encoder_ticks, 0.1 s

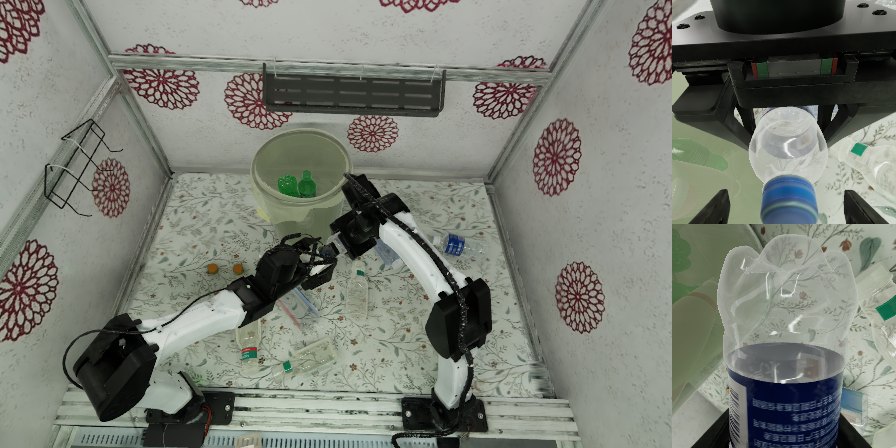R joints 29 112 106 -64 -14 82, 373 -47 176, 20 37 -91, -72 -58 -39, 56. L joints -44 86 49 12 -4 28, 331 -3 191, 70 -59 -40, -71 -54 -45, 69. Camera -92 -26 956, 56 0 -83, 2 -100 2
2383,3326,3251,1325,1892,2979,56,1544,3025,2611,2188,2000,2361,69

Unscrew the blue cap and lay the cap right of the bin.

2383,3326,3251,1325,1892,2979,36,1543,3025,2611,2196,2002,2365,70
